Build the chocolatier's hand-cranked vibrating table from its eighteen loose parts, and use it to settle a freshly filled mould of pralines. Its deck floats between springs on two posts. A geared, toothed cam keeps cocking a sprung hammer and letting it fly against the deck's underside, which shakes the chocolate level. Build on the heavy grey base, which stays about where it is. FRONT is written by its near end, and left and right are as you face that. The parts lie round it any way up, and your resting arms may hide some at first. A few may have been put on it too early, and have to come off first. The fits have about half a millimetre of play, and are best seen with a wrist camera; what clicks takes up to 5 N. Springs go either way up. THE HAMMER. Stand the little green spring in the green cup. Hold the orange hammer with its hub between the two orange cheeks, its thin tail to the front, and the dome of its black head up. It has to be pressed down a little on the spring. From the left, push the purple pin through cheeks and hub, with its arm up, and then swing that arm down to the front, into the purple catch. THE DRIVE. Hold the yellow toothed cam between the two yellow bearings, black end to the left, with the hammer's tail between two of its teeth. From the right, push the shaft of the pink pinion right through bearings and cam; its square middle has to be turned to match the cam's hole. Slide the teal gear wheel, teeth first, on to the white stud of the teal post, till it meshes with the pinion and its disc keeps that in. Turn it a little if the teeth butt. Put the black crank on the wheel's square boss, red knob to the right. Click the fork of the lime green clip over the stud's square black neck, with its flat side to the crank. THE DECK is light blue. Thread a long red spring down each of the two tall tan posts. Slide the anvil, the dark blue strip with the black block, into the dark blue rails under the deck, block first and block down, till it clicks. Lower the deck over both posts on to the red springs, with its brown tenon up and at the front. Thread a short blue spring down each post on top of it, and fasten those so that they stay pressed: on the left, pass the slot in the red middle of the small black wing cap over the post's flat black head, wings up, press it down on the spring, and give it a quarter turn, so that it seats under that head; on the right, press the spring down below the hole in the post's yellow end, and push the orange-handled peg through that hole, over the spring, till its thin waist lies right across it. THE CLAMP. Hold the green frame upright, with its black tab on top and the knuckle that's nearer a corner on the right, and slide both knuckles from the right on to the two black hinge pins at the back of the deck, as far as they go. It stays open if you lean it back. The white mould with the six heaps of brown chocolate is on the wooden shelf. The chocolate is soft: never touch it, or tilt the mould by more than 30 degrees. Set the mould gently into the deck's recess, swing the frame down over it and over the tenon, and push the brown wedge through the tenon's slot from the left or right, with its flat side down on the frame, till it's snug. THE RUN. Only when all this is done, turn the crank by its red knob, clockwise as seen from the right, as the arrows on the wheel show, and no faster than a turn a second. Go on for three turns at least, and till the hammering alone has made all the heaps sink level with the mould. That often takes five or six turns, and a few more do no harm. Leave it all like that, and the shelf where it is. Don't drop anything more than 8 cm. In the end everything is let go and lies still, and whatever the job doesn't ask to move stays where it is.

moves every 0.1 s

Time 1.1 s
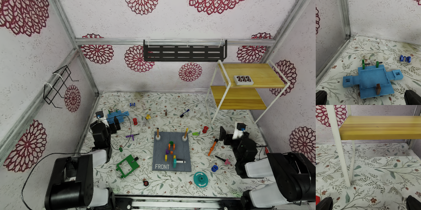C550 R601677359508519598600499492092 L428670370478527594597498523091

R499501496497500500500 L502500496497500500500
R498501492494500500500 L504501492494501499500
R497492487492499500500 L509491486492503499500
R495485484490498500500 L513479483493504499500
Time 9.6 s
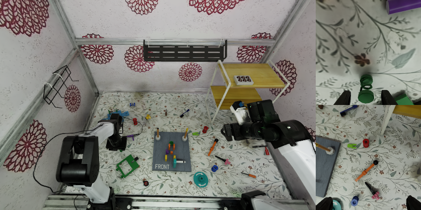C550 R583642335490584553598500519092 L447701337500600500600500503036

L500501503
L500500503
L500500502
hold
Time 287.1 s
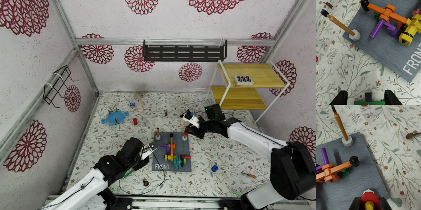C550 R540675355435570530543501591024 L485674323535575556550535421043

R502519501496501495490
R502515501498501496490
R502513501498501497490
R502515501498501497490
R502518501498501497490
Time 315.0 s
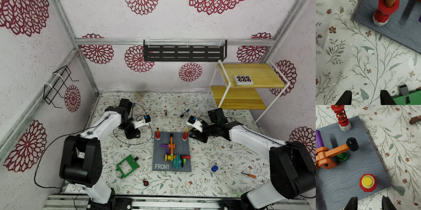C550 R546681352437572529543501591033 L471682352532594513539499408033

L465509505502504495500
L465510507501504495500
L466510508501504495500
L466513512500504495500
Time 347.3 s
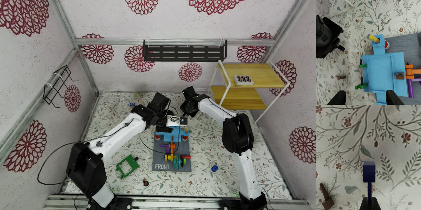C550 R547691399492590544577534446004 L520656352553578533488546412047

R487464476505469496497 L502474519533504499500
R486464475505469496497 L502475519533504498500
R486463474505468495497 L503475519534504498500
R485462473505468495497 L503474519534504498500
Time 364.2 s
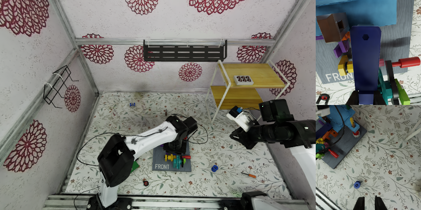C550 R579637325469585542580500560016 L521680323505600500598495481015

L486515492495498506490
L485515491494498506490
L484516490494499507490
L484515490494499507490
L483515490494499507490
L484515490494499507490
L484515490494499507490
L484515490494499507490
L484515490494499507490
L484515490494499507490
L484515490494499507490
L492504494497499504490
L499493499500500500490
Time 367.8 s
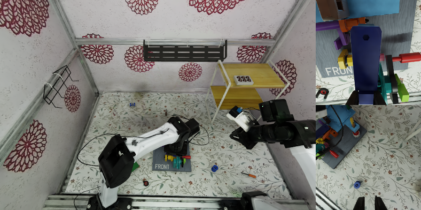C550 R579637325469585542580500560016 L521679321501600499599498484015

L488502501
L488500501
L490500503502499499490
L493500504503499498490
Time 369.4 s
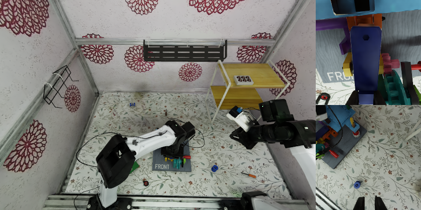C550 R579637325469585542580500560016 L517685320500600498599500485015

L497497502
L499497502
L500498501
hold
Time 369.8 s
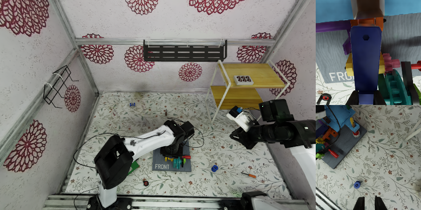C550 R579637325469585542580500560016 L517684321501600500599499485015

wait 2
L501500501
L502499502
L502499502
L502499502
L502499502
L502499502
L502499502
L502499502
L502500501
L501502500
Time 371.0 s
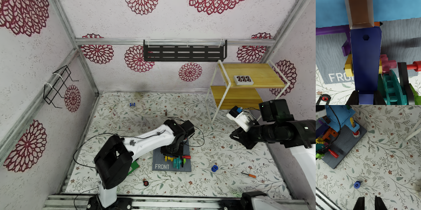C550 R579637325469585542580500560016 L518683322502600501599498485015

L500503500
L500503500
L500503499
L500503499
L499503499
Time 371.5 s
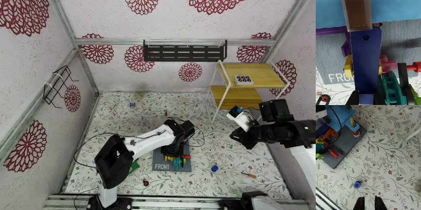C550 R579637325469585542580500560016 L518684322502600501599498485015

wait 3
L500501500
L499501501
L499501502
L499500503
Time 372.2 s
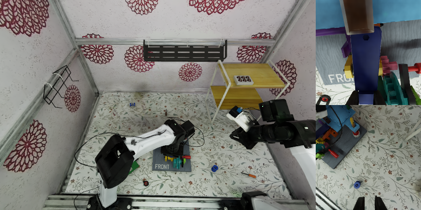C550 R579637325469585542580500560016 L518684322501600500599499485015

L500500504
L500499504
L501499504
L501498504501499499490
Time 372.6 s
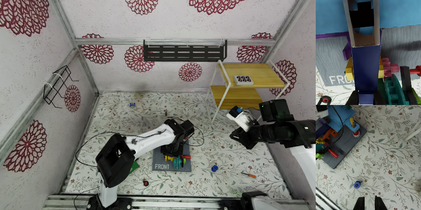C550 R579637325469585542580500560016 L517685323501600500599499485015

L501499503
L501499503
L501500503
L501500503
L501501503
L500501503
L500501502
L500502502
L500502503
L500502502
L500503502
L500503502
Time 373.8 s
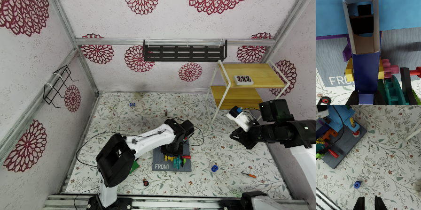C550 R579637325469585542580500560016 L517685323501600500599499485015

L500502503500498500490
L501501504
L501500504500497500490
L501499504500497500490
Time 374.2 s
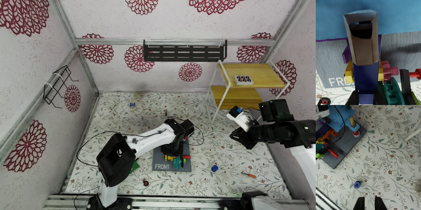C550 R579637325469585542580500560016 L518685324501600500599499486015

L501498505500496500490
L501498506500496500490
L501498505500496500490
L501498504500497499490
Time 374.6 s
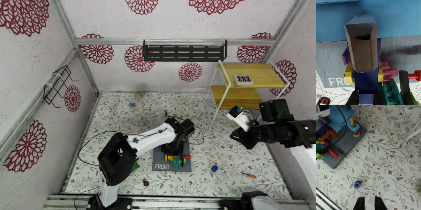C550 R579637325469585542580500560016 L518685324501600500599499487015

L501498504500497499490
L501498504
L501498503
L500499503
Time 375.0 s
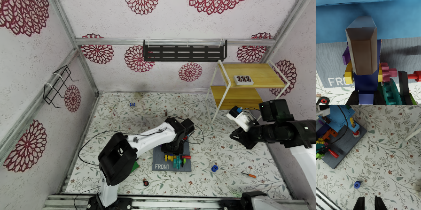C550 R579637325469585542580500560016 L518685325501600499599499488015

L500499503
hold
hold
hold
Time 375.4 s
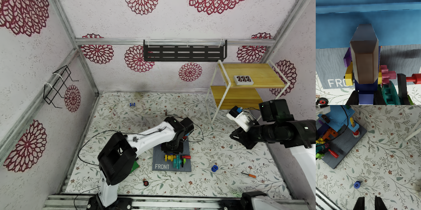C550 R579637325469585542580500560016 L518685326502600500600498490015

L500500498
L500500498
L500500498
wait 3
L502500502500499500490
L503500505500498500490
L504500507500496500490
L504499507500496500490
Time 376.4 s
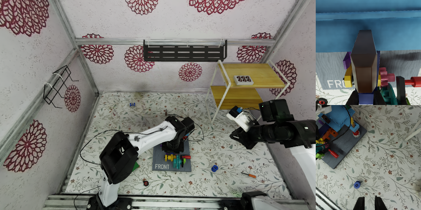C550 R579637325469585542580500560016 L519685327501600500600499492015

L503499506500496499490
L502499507
L501499508
L501500508
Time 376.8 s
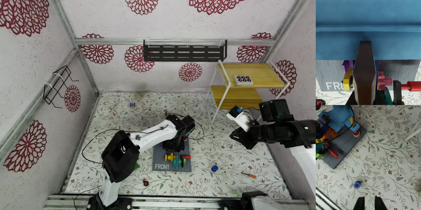C550 R579637325469585542580500560016 L519685329501600501600499495015

L501500508
L501499508
L500499507
L500499507
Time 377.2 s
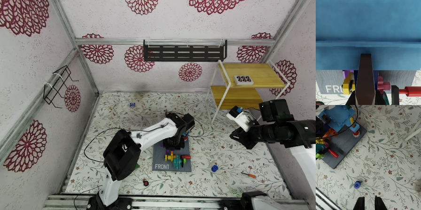C550 R579637325469585542580500560016 L520685331501600501600499496015

L500500507
L500500507
L500500507
L500499508
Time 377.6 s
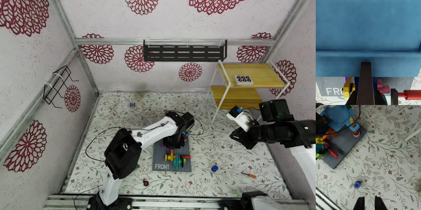C550 R579637325469585542580500560016 L520685333501600501600499497015

L500499507
L500500508
L500500508
L500500510
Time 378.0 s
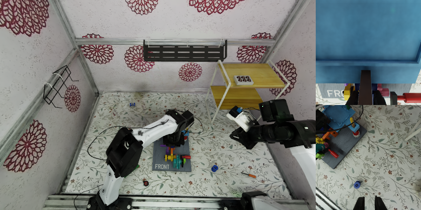C550 R579637325469585542580500560016 L520685335501600501600499496015

L500499510
L500499510
L500499510
L500499512
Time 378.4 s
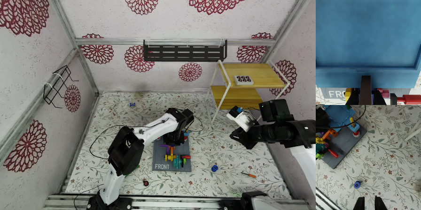C550 R579637325469585542580500560016 L520685337500600499600500496015

L500500515
L501500516
L501500513
L501500510
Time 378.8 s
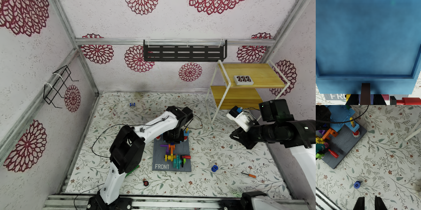C550 R579637325469585542580500560016 L520684339500600499600500496015

L501500510
L501501510
L502501510
L502501510502500498490
L502501510
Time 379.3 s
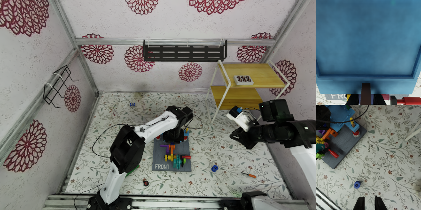C550 R579637325469585542580500560016 L520684339500600498600500495015

L502501510502500498490
L502501510503500498490
L502501509503500498490
L502501509503500499490
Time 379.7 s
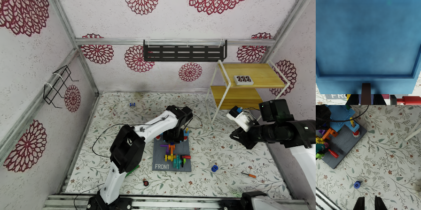C550 R579637325469585542580500560016 L520684339500600497600500495015

L502501509503500499490
L502500506503500499514
L501500504502500499507
L501500500501500500505
L501499496
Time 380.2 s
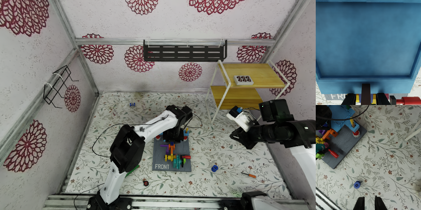C550 R579637325469585542580500560016 L520684339501600497600499495023

L500499496
L500499496
L500499496
L500499496
L500499496
L500499496
L500499496
L500499497
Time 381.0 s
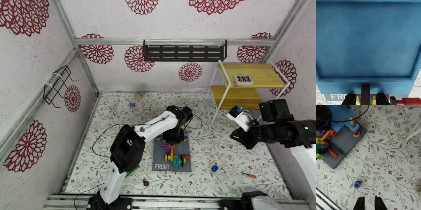C550 R579637325469585542580500560016 L520685339500600498600500495022

L499498497
L499497497
L499497497
L499496498
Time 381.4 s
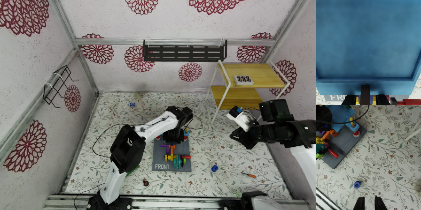C550 R579637325469585542580500560016 L520685339500600498600500495022

L499496498
L499496498
L499498498
L499499498
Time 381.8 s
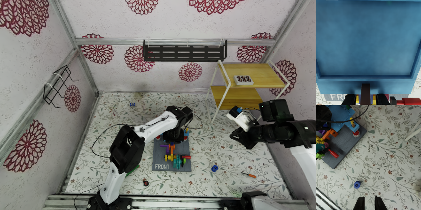C550 R579637325469585542580500560016 L520684339500600499600500495022

L500499497
L500499497
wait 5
L498494500499500501500
L496488500
L496479501501500500500
L497472502503501498500
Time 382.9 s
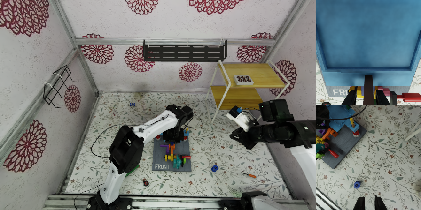C550 R579637325469585542580500560016 L519681338499600498600500495022

L491469498506502496500
L485468493509504494500
L475476497512507493500
L469485505514509492500
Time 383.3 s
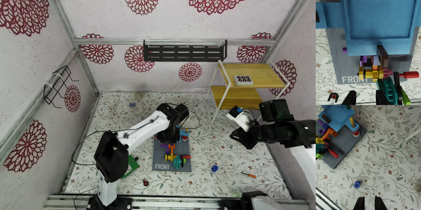C550 R579637325469585542580500560016 L513671334506600505600494492022

L469496524516511492536
L471503536517513493536
L479505540516514494520
L481505541517515494500
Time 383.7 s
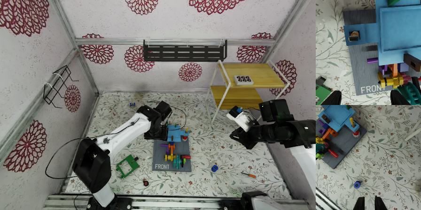C550 R579637325469585542580500560016 L500672341513598516598489484058

L482503541518516493500
L480501541518516492500
L480499542518517492500
L481498543519518492500
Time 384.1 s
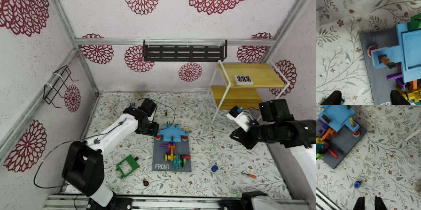C550 R579637325469585542580500560016 L490673351521594526595486474058

L483499542518518492500
L482499541519519492500
L481498541519519492500
L481498539519519493500
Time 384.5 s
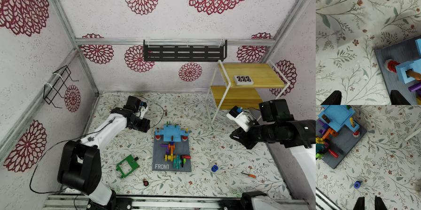C550 R579637325469585542580500560016 L481675360529590534592484463058

L481498539519519493500
L481501539518519493500
L480505538517518493500
L479510538515518494500
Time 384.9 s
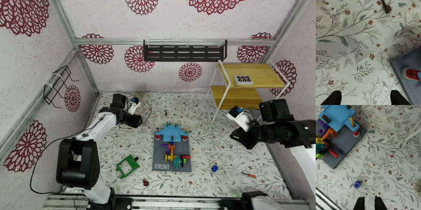C550 R579637325469585542580500560016 L470674371540581543585485450058

L478509538516519494500
L479506538517519493500
L478500541518518492500
L477498542519518492500
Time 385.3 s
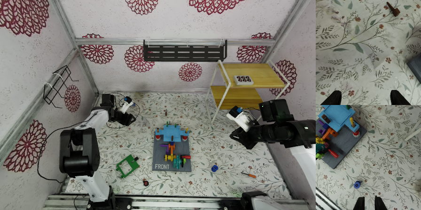C550 R579637325469585542580500560016 L460678379549575545578485439058

L479498539518518492500
L479500538518517492500
L478502537518517492500
L478503535517516492500
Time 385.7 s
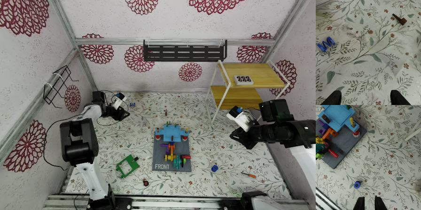C550 R579637325469585542580500560016 L451678390559565548570489429058

L479507536516515493500
L482512536515514494500
L486516534513513495500
L492523534511512496500
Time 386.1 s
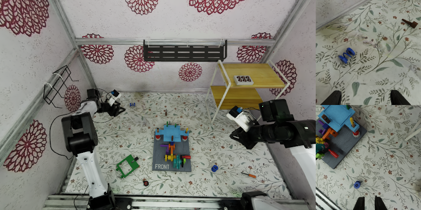C550 R579637325469585542580500560016 L444680401565558550564495423058

L496528534509510496500
L499530533508509496500
L502524522506507496500
L504522518505506496500
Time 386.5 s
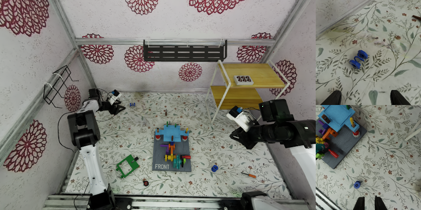C550 R579637325469585542580500560016 L442688411568554549559499419058

L504519517504505496500
L503520520505505496500
L504523517503504496500
L505523512502504496500
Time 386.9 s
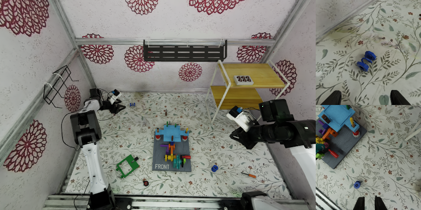C550 R579637325469585542580500560016 L441691415569553550559501419058

L506519509502504496500
L506516510503504497500
L506515510503504497500
L506516510503504497500
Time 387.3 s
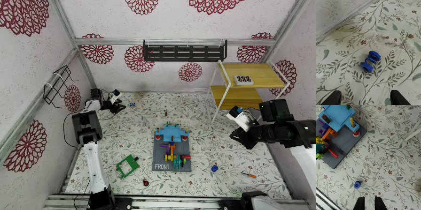C550 R579637325469585542580500560016 L441693418569553550558502419058

L506518509502504497500
L506519508502504497500
L506517506502504496500
L506516503501504496500
